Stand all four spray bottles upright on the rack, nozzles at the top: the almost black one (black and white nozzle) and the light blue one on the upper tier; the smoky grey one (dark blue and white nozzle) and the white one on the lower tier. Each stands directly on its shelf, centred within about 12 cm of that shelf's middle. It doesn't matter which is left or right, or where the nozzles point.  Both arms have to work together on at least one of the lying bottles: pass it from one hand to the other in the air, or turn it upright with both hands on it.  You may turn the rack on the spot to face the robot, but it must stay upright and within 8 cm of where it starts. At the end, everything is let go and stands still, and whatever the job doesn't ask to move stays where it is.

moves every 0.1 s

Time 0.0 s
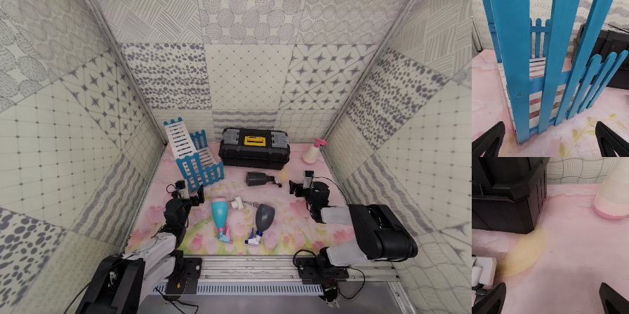C550 R590683358492544589600505506094 L449667341507522597599487496094

L510500497497504504500
L520500493495507508500
L531497494492511514500
L536495498491513517500
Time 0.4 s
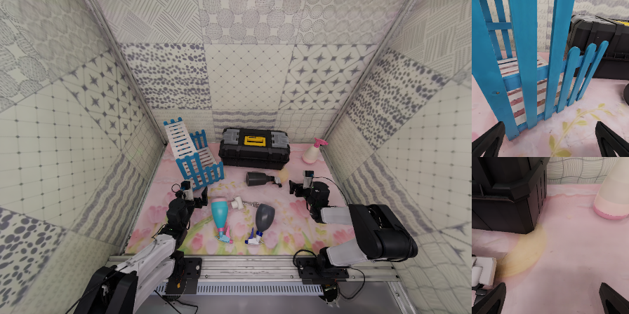C550 R590683358492544589600505506094 L457666339515527595599493486094

L536496505489513520500
L535500506487513521500
L536502508486514522500
L537503509486514522500
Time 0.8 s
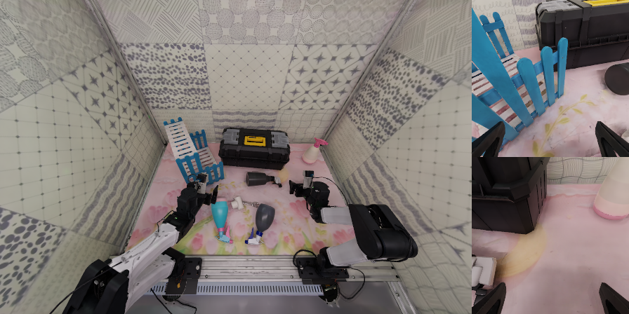C550 R590683358492544589600505506094 L470663342525539588595508470094

L538504510487515523500
L538504509487515523500
L537505509488515523500
L537504509489515522500
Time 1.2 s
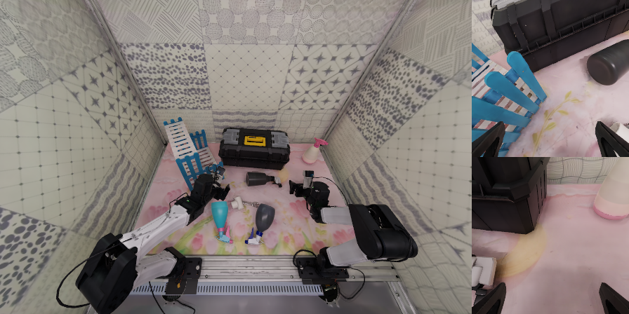C550 R590683358492544589600505506094 L485662347530555578585521452094

L523505505492510517500
L523506504492511517500
L527506505491512518500
L523503506493510514500
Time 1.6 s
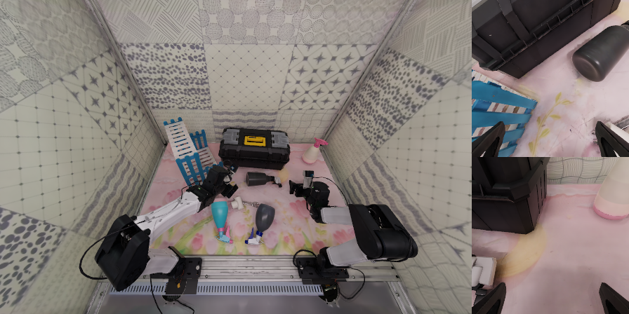C550 R590683358492544589600505506094 L493663349530564570576528441094

L527503506493511515500
L527505504492512517500
L524504504493510514500
L527504504493512515500
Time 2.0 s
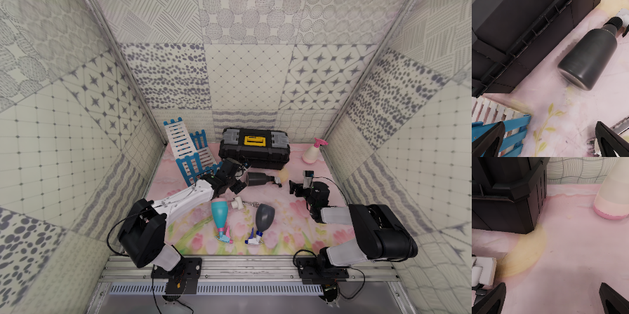C550 R590683358492544589600505506094 L505663353530573562563533430094

L527506503491513518500
L523505503493511515500
L526507501492512516500
L525510499491514519500
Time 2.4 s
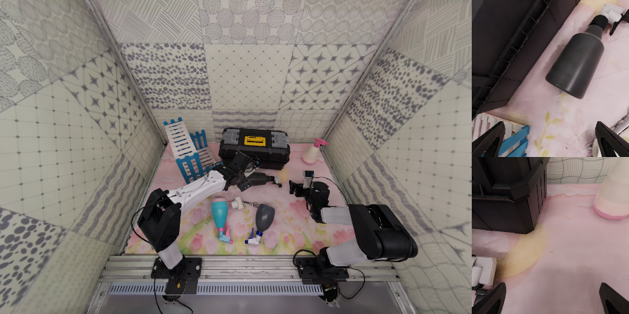C550 R590683358492544589600505506094 L513663356528579555552536422094

L520508501493511515500
R504486500506501500500 L522510499493512516500
R508472500512502499500 L520513495491513519500
R511457500518502499500 L527510500492515519500
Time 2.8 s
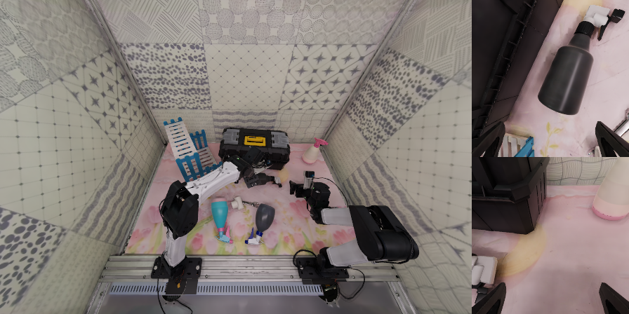C550 R591681358493542591600504506094 L525664359523585546535537414094

R514445502523503498500 L525512497492515518500
R512447503522502498500 L513515492492512517500
R509451502521501497500 L506514491493510515500
R507457500518501497500 L503513491494509514500
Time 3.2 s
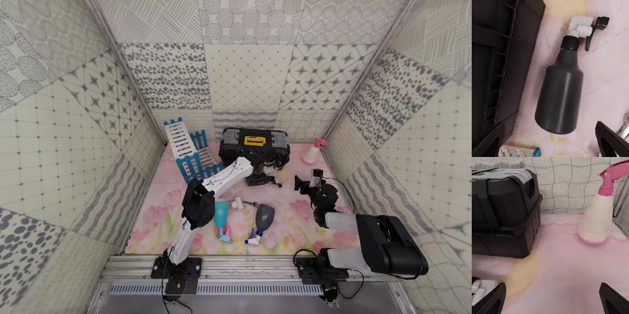C550 R595668358497524597600503503094 L533666360519590540520536409094

R507461500517500497500 L503512492495508512500
R506464499515500498500 L503511493495507511500
R505469499513500498500 L501511493496506509500
R503473498511500498500 L499510494496504508500
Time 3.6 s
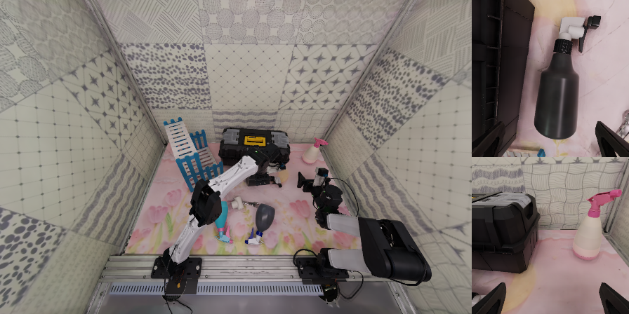C550 R597661358498514599600502502094 L536667360516592537512535407094

R502476498510500498500 L498510493496504508500
R503479498509500498500 L500508495497503507500
R503480498508500498500 L500509494497503506500
R503480498508500498500 L499509493497503506500
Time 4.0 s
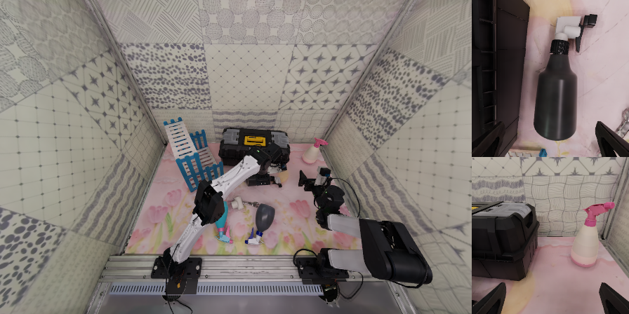C550 R598658358499509600600502501094 L537667360515592536509535407094

R502480498508500498500 L499509494497503506500
R501483498507500498500 L499508495498502505500
R501486498506500498500 L498508496498502505500
R501488498505500498500 L497508495498501505500
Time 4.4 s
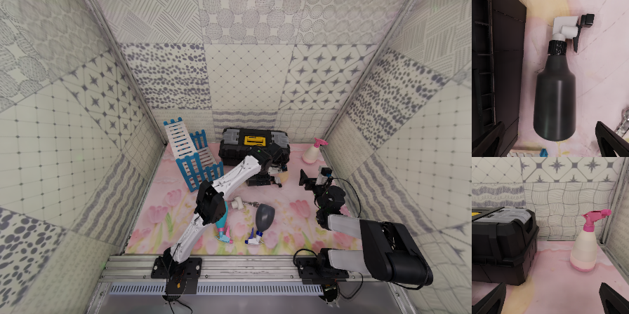C550 R598655358499506600600501501094 L538667360514593535507534406094

R501489498504500498500 L497508495498501504500
R501490498504500498500 L497508496498501504500
R501491498504500498500 L498507496498501503500
R501493498503500499500 L498506497499501503500
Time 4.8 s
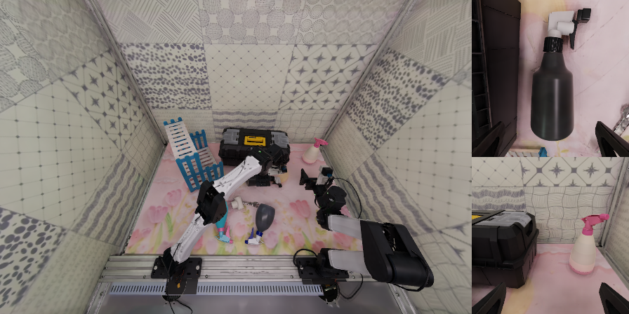C550 R598654358499503600600500501094 L537669359511594533505533406094

R500496499 L499503499
R500497500
hold
hold
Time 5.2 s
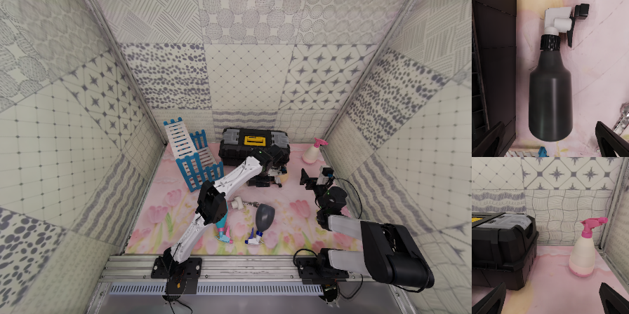C550 R598653358499502600600500501094 L537670358510594533504533406094

hold
hold
L503513505
L505527510
L505527510
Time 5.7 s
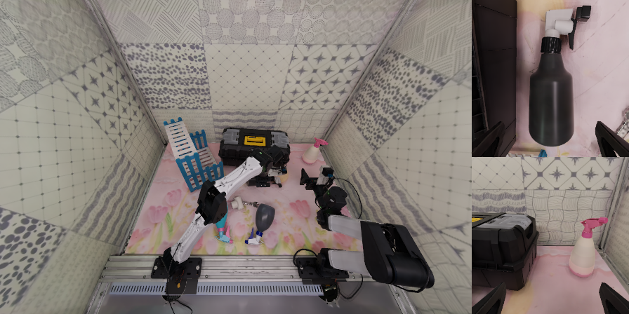C550 R598653358499501600600500501094 L538672359511594533504533406094

L505536512
L506540514
L506539515500499500500
L505538515
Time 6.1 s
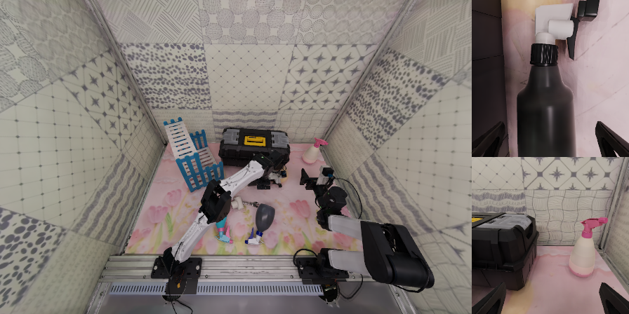C550 R598653358499501600600500501094 L540683361510594532503532405094

L503531515
L502522515
L501511513502498497500
L501504511502499497500
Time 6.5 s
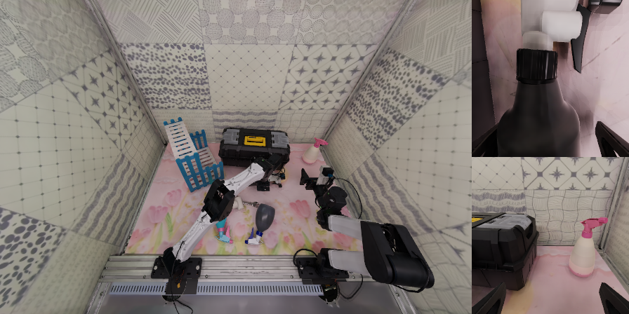C550 R598653358499501600600500501094 L541690363509594532503532405094

L500502508501499498495
L498503505500499499495
L497503505500499499490
L497503504500499499490
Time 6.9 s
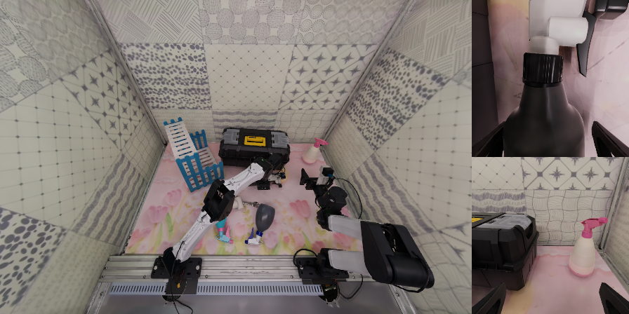C550 R598653358499501600600500501094 L541690364510594533503533406084

L497503504499499500490
L497503501499499500490
L499502500499500500490
L500501498499500500490
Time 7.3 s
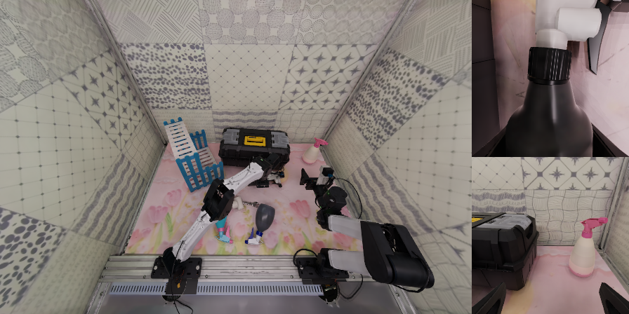C550 R598653358499501600600500501094 L541691366510594534504533406071

L500501498499500500490
L500501498500500500490
L500501498500500500490
L500501498499500500490
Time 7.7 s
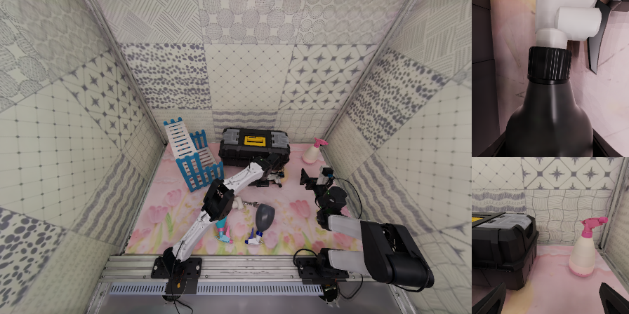C550 R598653358499502600600500501094 L541691366510594534504533406064

L500501499500500500495
L500501499500500500495
L499489494500500500495
L497478490499500500505
